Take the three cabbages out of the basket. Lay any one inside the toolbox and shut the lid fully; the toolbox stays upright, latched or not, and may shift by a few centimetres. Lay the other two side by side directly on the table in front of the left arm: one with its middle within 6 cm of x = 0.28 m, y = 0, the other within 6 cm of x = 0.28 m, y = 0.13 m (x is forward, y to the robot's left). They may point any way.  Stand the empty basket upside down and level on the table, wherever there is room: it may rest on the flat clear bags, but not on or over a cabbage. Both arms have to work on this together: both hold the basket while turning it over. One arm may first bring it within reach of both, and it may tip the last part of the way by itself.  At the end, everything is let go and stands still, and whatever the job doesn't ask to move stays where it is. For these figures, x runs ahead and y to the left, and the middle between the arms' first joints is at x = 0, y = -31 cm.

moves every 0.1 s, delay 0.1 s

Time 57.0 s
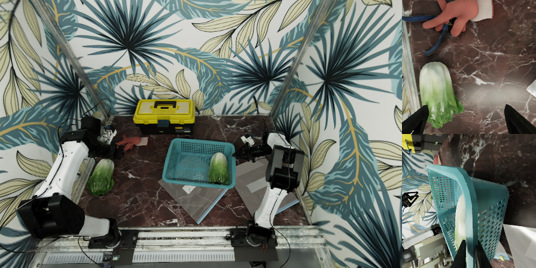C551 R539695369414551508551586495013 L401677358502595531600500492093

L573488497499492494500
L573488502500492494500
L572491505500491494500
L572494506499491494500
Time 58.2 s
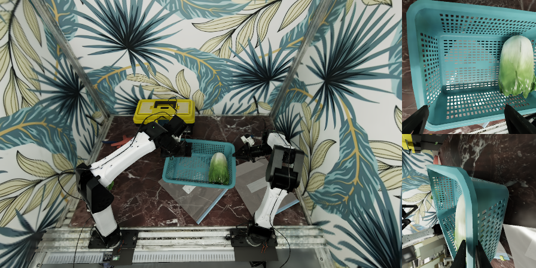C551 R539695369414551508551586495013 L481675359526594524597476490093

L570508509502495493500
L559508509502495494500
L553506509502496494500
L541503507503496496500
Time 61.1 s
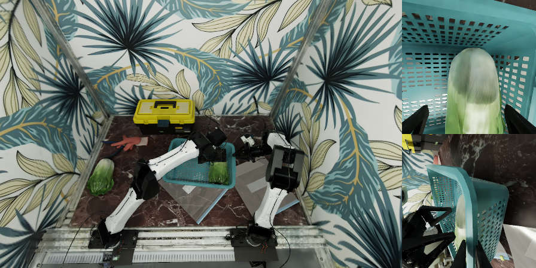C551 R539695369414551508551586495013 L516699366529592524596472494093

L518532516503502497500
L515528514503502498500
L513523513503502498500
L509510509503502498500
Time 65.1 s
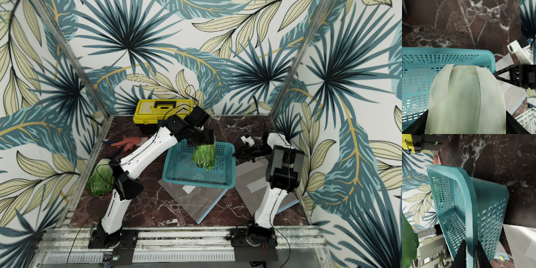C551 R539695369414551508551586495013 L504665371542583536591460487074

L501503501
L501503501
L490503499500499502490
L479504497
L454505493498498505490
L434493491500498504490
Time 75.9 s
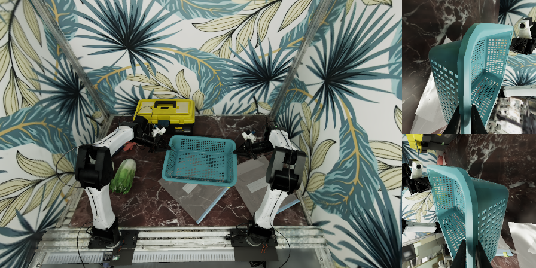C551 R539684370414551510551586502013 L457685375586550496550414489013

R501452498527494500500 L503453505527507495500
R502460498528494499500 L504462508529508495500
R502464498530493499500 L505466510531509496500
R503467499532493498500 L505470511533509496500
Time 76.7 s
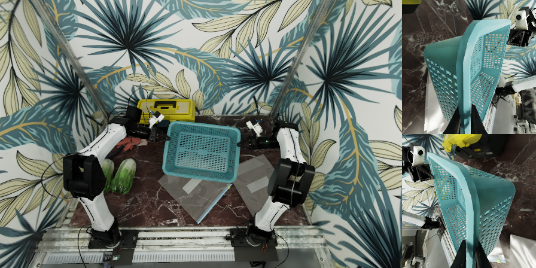C551 R540668367414546523551574544013 L458668378590543508540427445012

R507487502537494495500 L505490505534510497500
R508490503538494494500 L505493504535510497500
R508491504539495493500 L505493504536510498500
R508491503539495492500 L505492504537510498500
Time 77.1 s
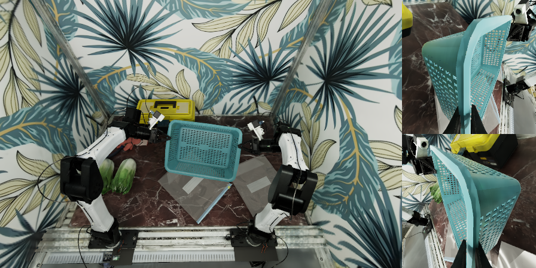C551 R541668365415543530551559563012 L459669378591540511535442427012

R508488504539495491500 L505490504538510498500
R508486504539495491500 L505488504539510498500
R508486504539495491500 L505486504539510498500
R508484503538495491500 L505483504539511498500
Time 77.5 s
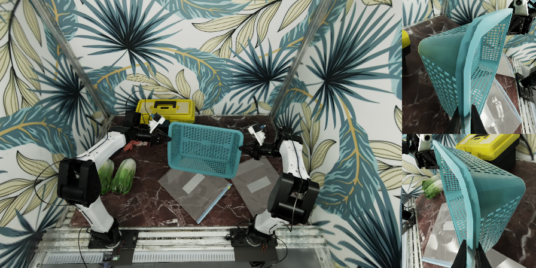C551 R542667363416540537551537577012 L460669378592536515529463412012

R508482502538494490506 L505481503539512498500
R508482502537494489500 L505481502539513499500
R507483501537493489500 L505483501538513499500
R507486500536494489500 L504487500538513500500
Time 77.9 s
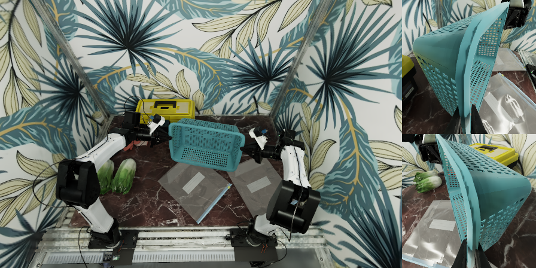C551 R543665362417536542549512586011 L462666378594531515520488403012

R507488499536494489500 L504489499538513500500
R506490499536494488500 L504493499538513501500
R506491499536494487500 L504496499538512501500
R506493499536495487500 L504499500538511502500
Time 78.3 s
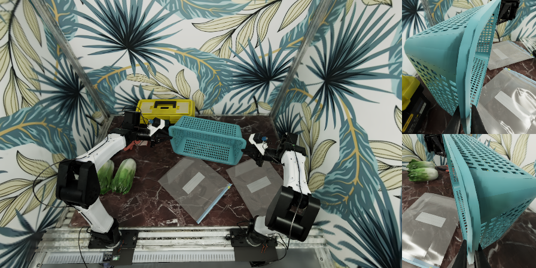C551 R544666360418534547543482588011 L462665378595528513508518402013

R506495499536495487506 L504503501537510502500
R505497500536496486500 L503506502538509503500
R505498501536496486500 L503509503538508503500
R505501501536496485500 L503513504538507504500
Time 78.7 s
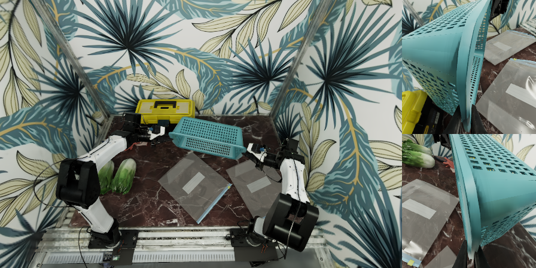C551 R544669358421532551538461584010 L463668377596526512500540408012

R505503502536496485500 L503515505539507504500
R505507503536496484500 L503518506539506504500
R503509502536496484500 L503521507539504504506
R503510502536497483506 L503524508538503505500
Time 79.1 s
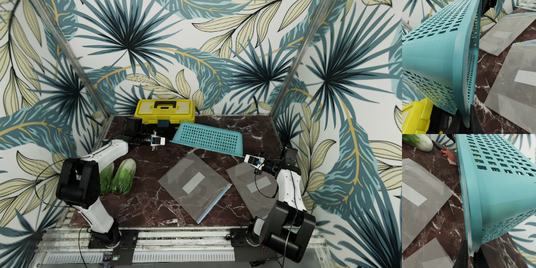C551 R545676357424529558531438572009 L463674375596526512493564423009

R503511502536497483500 L503525509538501505500
R503512503535498483500 L503527511538500505500
R502513504535498483500 L502531511537499505500
R502516505530498485500 L502537513530498505500
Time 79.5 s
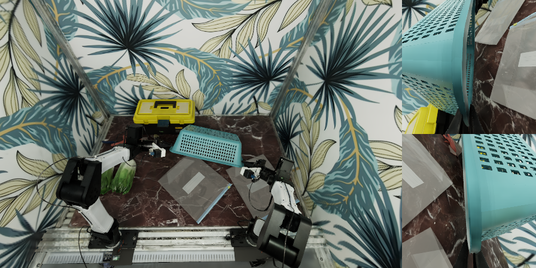C551 R546686355427525564522420556008 L463682373596524515488581443008

R503520507525498487506 L502542514525497504500
R503521508519498491500 L503541515519497503506
R503521507516498492500 L502540515516496503500
R502515506515498493500 L502532515514496503500
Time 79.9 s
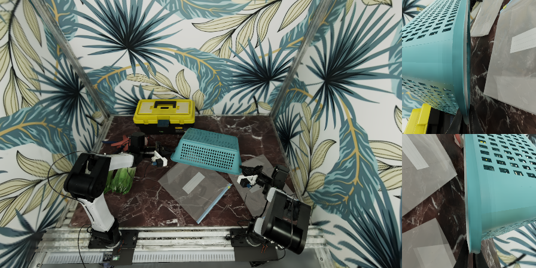C551 R546699356429522567517413546008 L463696373596524517487587453008

R502511506513498494500 L502527514513496503500
R501509503510498496500 L501524512510496503500
R500507501507499497500 L500523510507496503500
R499503499505499498500 L499520508504496503500
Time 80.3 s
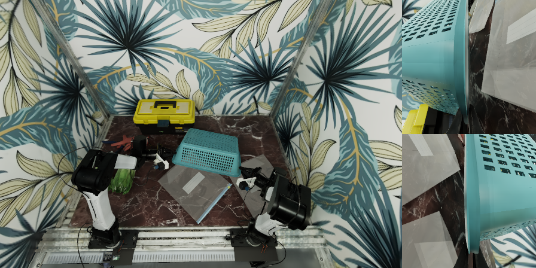C551 R547702357429520567513409540008 L464699375596522519487591461008

R499501499503499499500 L499517507503496503500
R499500498 L499516507502495503500
R499500498 L499516507502495503500
R499500498 L499515507502496503500
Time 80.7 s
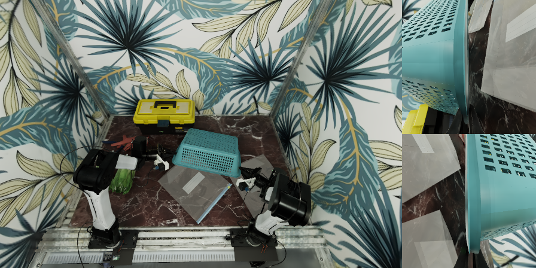C551 R547702357429519568512409539008 L464700375596521519487591461008

R499500498 L499515507501496504500
R498500498 L499513507501496504500
R498499498 L499511506501496503500
R498499498 L499509505500496503500
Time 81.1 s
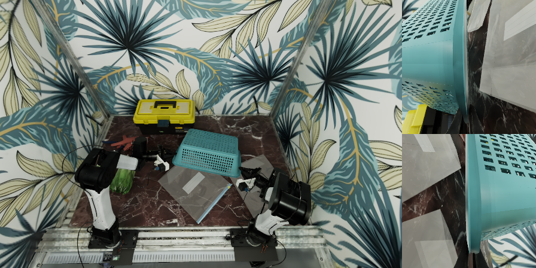C551 R547703357429519568511408538008 L464702375596521519487592463008

R498498499 L499507505500497502500
R498498499 L498504503499497502500
R498498499 L498503503
R498498499 L498502502
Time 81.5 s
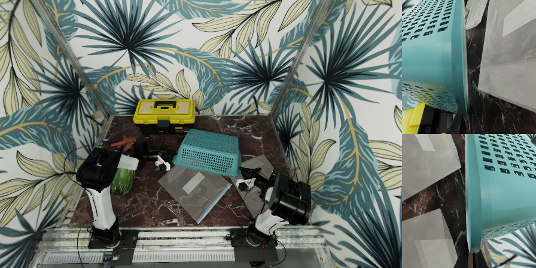C551 R547703357430519568511408537008 L464703376595523521486592463008

R498499499 L498502501
R498499499 L498501501
R498499499
R498499499
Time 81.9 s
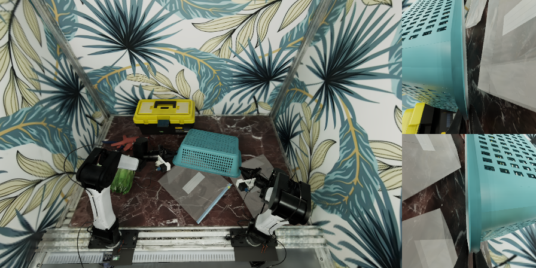C551 R547703357430519568511408537008 L465703376595523522486592463008

R499501498496500499514 L499504499498499504514
R499504498493501495500 L499506499497498507500
R503508501490504489507 L499505498497498510506
R507510505490506483500 L500498499498500511500
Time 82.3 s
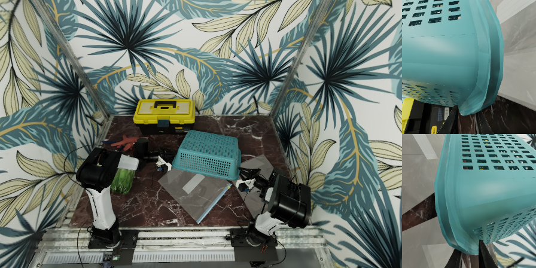C551 R545702355427522565512411544021 L462710377590534526480587456021

R511517505487508480509 L501490500500500511508
R512522504485509478510 L502485503502500511510
R521521503485512481507 L494483506500497508507
R530518503486514484500 L486483510498494504500
